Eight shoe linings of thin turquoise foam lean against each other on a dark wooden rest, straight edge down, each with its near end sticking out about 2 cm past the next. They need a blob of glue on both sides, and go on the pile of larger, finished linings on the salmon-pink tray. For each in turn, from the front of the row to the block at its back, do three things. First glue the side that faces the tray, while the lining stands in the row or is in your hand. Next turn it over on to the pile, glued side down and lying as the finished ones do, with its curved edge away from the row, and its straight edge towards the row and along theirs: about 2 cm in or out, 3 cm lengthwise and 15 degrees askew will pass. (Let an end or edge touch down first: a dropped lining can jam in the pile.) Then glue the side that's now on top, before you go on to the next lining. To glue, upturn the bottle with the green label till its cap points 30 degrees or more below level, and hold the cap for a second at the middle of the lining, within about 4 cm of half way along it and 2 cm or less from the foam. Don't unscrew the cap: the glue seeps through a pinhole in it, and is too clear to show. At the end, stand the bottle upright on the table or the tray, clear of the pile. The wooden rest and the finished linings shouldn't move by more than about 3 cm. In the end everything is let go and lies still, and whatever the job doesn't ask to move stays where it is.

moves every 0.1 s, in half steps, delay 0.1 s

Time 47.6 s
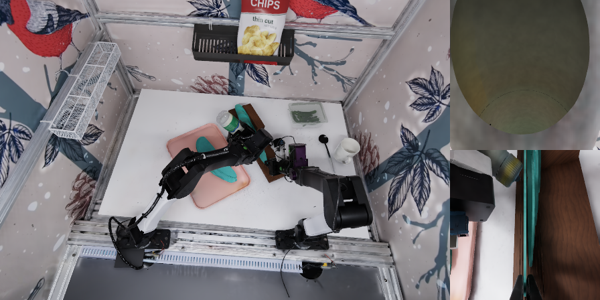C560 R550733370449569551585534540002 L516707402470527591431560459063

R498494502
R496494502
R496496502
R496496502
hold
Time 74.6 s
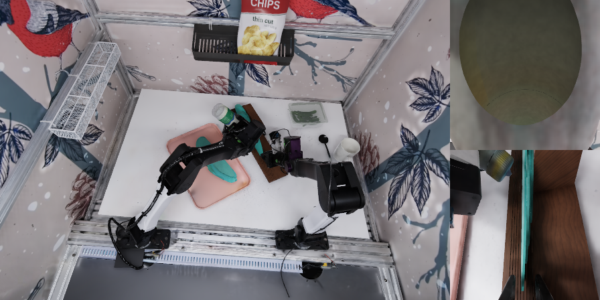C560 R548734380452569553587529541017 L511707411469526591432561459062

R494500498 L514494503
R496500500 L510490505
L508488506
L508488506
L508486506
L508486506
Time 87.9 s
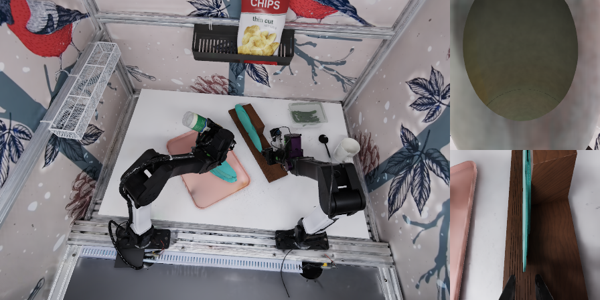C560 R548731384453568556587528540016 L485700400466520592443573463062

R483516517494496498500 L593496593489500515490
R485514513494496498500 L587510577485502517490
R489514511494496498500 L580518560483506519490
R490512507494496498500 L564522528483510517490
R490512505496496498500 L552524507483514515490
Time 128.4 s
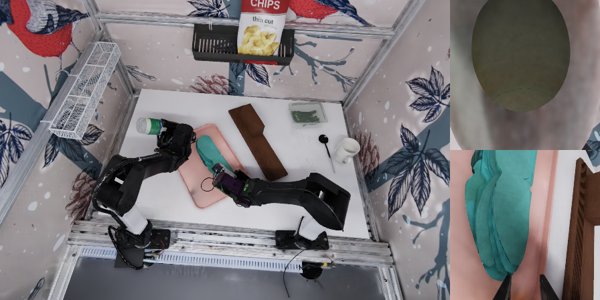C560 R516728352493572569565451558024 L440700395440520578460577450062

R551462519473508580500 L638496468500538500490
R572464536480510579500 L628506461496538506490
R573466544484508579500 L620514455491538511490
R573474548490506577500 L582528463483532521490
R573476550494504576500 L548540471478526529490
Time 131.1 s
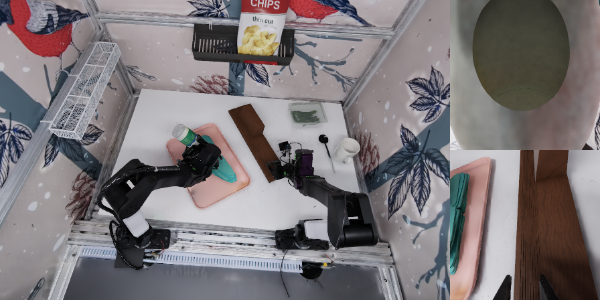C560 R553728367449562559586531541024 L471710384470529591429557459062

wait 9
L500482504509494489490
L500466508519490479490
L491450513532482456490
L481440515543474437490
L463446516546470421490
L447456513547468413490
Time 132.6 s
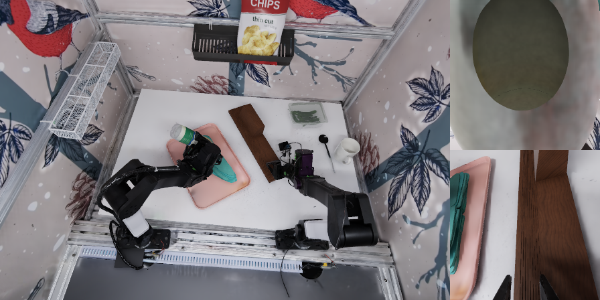C560 R553728367449562559586531541024 L471705385468523592443573462062

L431468512547466409490
L428476510549468407490
L432482508549470405490
L436482506553474405490
L436482506555474403490
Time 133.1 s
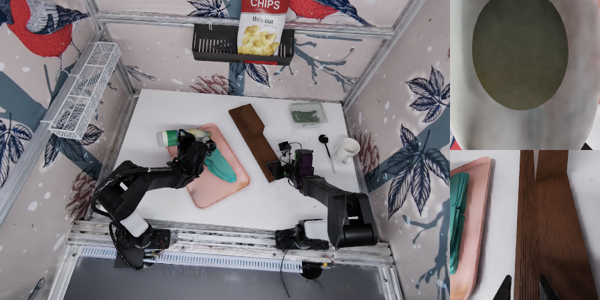C560 R553728367449562559586531541024 L457703386457518589492597476062

L438482504557476403490
L438484502559478403490
L440486499559480403490
L442490497561482404490
L446490497563484406490
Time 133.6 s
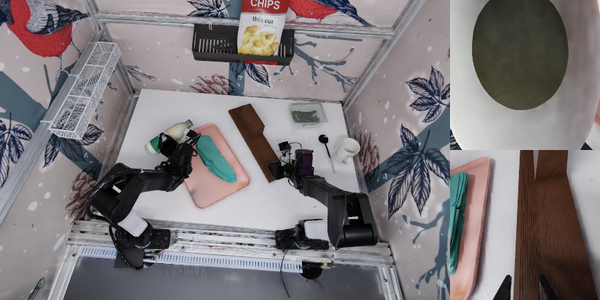C560 R553728367449563559586531541024 L442704384447516583543590510062

L450494497565486408490
L450496495567488408490
L452498493569490408490
L452500493571490410490
L462502496566494420490
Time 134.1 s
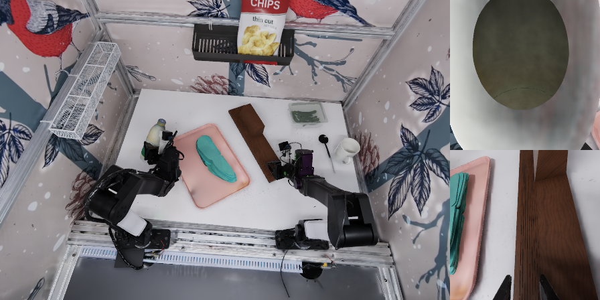C560 R553728367449563559586531541024 L427707379440515579573550546062

L472506500560496430490
L488522505545502449490
L501540510530508464490
L507540512519512479490
L509532514513512485490
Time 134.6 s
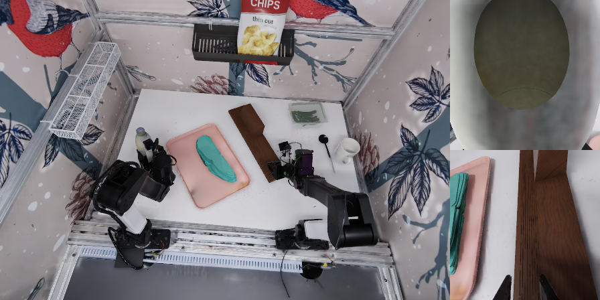C560 R553728367449563559586531541024 L420711376437513576578512562062

L511518513511512489490
L511512513510512491490
L511508511508512494490
L511508511504512494490
L511508511502512496490
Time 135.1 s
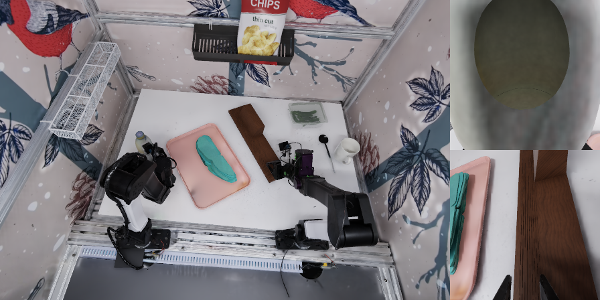C560 R553728367449563559586531541024 L420714376437511577578505563062

L511508511500512496490
L511510511500512498490
L511510511498512498490
L509510510498512498490
L508508508498510500490
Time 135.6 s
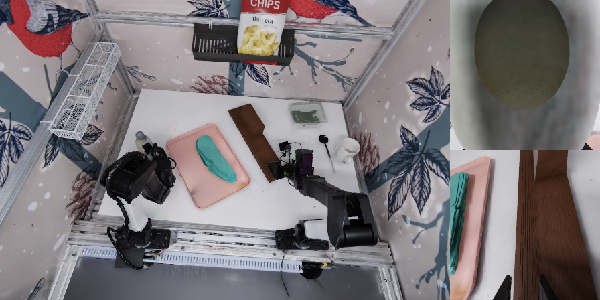C560 R553728367449563559586531541024 L420715377439511578579504561062

L506506506498506500490
L504502504
hold
hold
L500498500500500500536
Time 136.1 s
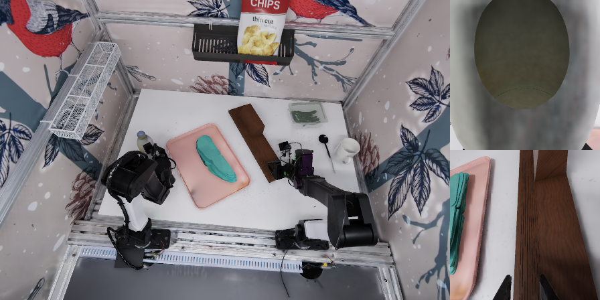C560 R553728367449563559586531541024 L421716377442512580581504558062

L498498500500500500536
L500498500500500500530
L498512498492500502500
L498520498488500505500
L498520498488500505500
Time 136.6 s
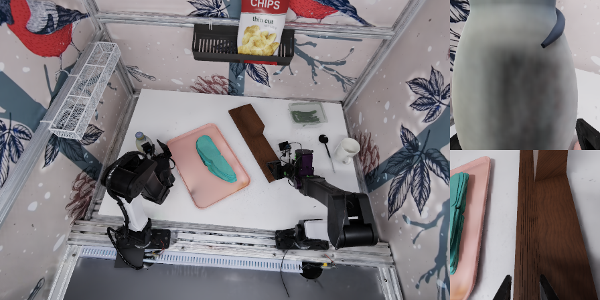C560 R553728367449563559586531541024 L421713378442509581581499558096

L500520498488500505500
L500516498490500505500
L500512498492500502500
L509502485
L518492473
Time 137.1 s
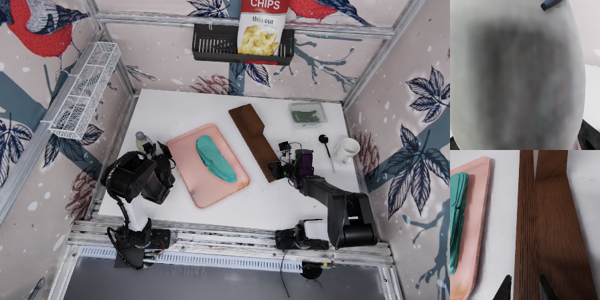C560 R553728367449563559586531541024 L421715377442512580581503558096

L533478448
L544474427
L538480424
L524488431496490502500
L507504444492488504500
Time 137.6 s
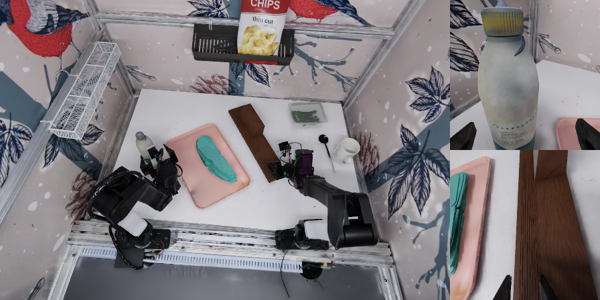C560 R553728367449563559586531541024 L431708369446510583584499555096

L499510454492488506500
L492514466492490506500
L491514476494492506500
L491512484496494504500
L493510488
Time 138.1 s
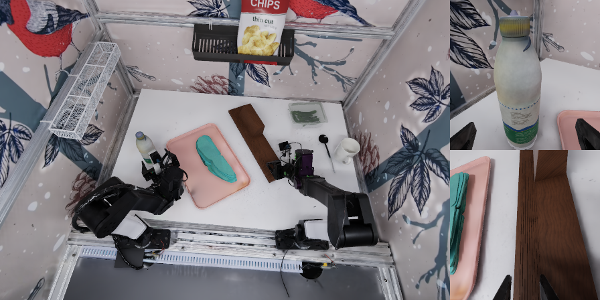C560 R553728367449563559586531541024 L432707364442511581582502558096

L495508490
L495508490
L496508492
L498506494
hold
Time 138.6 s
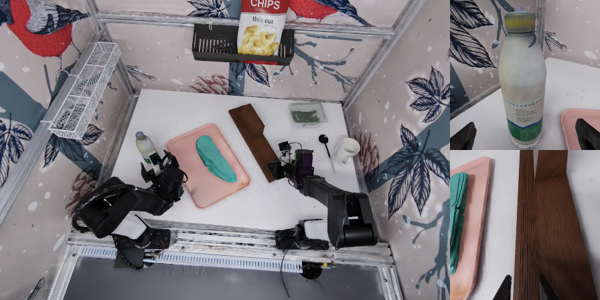C560 R553728367449563559586531541024 L431708362441511580581503559096

hold
hold
hold
hold
hold
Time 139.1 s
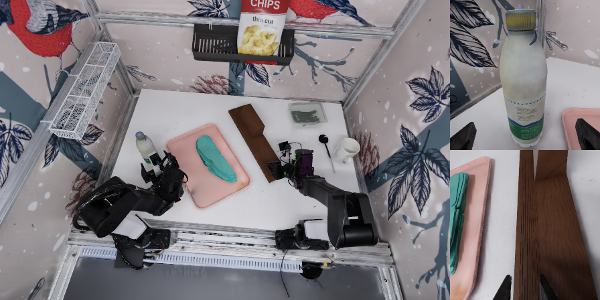C560 R553728367449563559586531541024 L431709362441511580581503559096

hold
hold
hold
hold
hold
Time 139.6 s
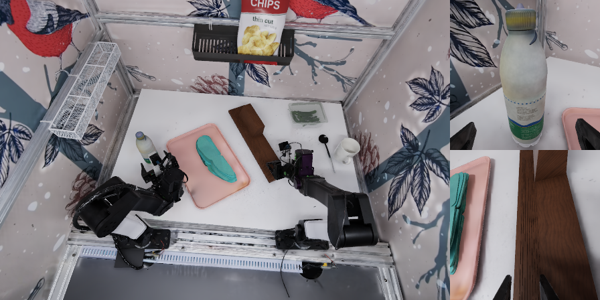C560 R553728367449563559586531541024 L431709362441511580581503559096

hold
hold
hold
hold
hold
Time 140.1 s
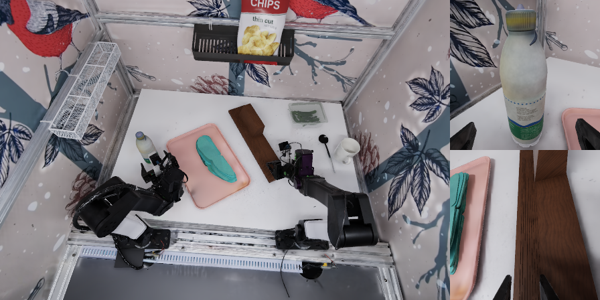C560 R553728367449563559586531541024 L431708362441511580581503559096

done
